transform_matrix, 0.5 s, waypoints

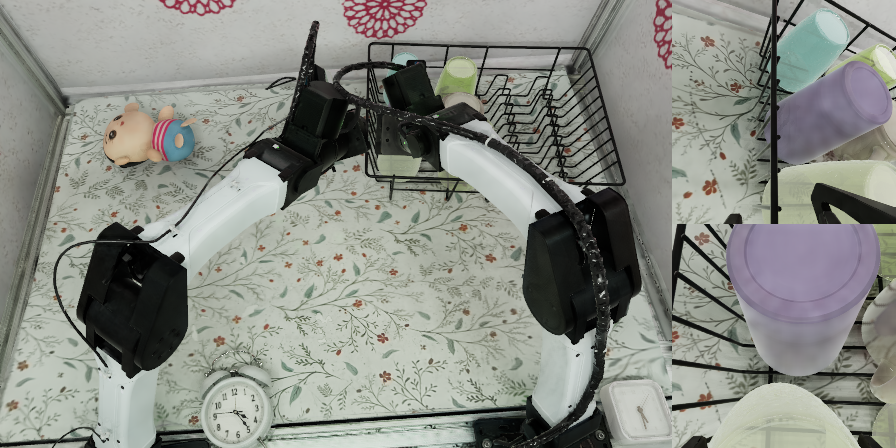R 501 -150 135, 63 -2 -78, -8 -100 -4, 69. L 491 -53 174, 71 -42 -57, -11 -86 50, 35. Camera -40 -3 835, 47 -1 -88, -7 -100 -2
right matrix: 0.774 -0.080 0.628 0.501 -0.084 -0.996 -0.023 -0.150 0.628 -0.035 -0.778 0.135; gripper: 0.069
left matrix: 0.698 -0.112 0.707 0.491 0.291 -0.858 -0.423 -0.053 0.655 0.501 -0.566 0.174; gripper: 0.035

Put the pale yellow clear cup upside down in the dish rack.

right matrix: 0.792 -0.089 0.604 0.496 -0.070 -0.996 -0.055 -0.155 0.606 0.001 -0.795 0.117; gripper: 0.047
left matrix: 0.711 -0.090 0.698 0.492 0.273 -0.879 -0.392 -0.051 0.648 0.469 -0.600 0.160; gripper: 0.036
